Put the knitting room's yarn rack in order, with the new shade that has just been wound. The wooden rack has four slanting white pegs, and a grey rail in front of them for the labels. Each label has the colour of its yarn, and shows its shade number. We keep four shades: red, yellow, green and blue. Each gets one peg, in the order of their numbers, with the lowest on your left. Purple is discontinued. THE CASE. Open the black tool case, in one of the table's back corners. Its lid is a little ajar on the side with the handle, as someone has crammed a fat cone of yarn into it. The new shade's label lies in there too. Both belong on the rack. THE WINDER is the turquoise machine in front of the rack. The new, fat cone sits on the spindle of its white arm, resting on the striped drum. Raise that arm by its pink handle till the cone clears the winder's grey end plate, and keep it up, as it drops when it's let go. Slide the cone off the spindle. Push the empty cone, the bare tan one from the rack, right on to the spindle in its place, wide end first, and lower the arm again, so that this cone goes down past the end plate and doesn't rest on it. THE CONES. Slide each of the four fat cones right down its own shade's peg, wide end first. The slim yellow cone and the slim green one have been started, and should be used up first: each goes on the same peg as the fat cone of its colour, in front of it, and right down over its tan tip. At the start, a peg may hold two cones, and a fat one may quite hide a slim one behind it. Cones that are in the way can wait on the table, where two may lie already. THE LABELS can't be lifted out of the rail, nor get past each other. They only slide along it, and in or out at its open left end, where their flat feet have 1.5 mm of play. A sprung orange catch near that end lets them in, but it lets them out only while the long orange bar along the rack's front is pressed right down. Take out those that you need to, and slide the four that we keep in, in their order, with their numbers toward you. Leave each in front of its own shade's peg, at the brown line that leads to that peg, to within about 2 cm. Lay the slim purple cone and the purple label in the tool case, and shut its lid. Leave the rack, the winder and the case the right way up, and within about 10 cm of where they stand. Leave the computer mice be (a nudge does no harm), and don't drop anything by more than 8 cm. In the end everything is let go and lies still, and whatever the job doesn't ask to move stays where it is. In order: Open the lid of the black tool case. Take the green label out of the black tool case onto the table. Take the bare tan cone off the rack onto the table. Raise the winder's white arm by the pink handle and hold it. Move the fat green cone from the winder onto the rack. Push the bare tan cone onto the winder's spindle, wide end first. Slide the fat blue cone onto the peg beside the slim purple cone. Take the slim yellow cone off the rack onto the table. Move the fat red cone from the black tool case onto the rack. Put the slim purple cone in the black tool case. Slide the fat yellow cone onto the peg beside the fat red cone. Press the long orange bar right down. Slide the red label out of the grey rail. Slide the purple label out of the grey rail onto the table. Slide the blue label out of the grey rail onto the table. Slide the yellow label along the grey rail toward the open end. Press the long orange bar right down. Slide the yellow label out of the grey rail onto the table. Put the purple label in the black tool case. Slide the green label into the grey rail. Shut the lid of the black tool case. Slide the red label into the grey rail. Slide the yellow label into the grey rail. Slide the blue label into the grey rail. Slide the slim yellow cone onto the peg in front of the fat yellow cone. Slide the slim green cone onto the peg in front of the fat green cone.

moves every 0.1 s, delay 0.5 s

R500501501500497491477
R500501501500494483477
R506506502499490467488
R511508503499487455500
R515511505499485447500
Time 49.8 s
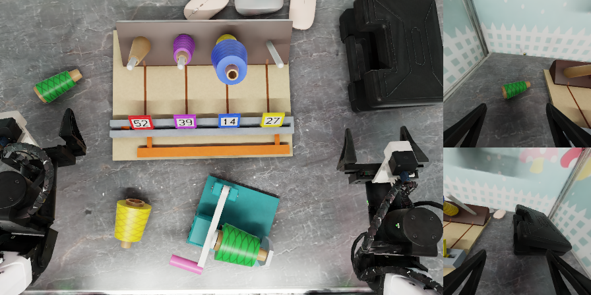C584 R577650278499515599599484503093 L421656286484533593599501517092

R515510506500483442500
R516507509501482441500
R516507509502481441500
R515506510502482445500
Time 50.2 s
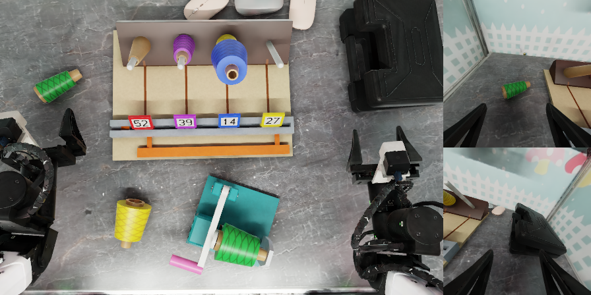C584 R581654277498518598592462509070 L421656286484533593599501517092

R514507510502483450500
R509504512502487461500
R505502514501490470500
R500499517502493482500
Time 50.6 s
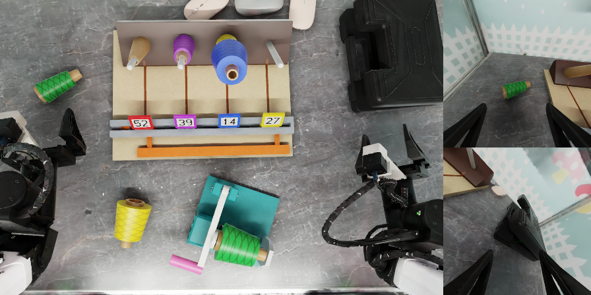C584 R587659278496523597564426520070 L421656286484533593599501517092

R498498519501495491500
R498502514500497497500
R496503508
R496505504
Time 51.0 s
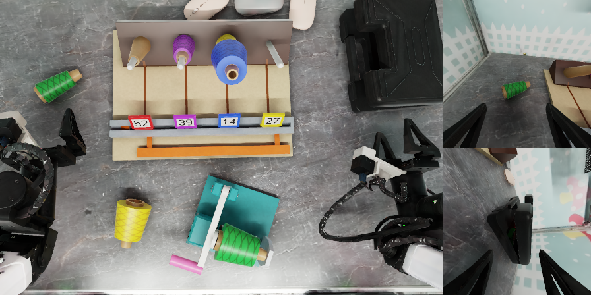C584 R593662281493524597520405525070 L421656286484533593599501517092

R496504503
R497504503
R497504503
R498504502
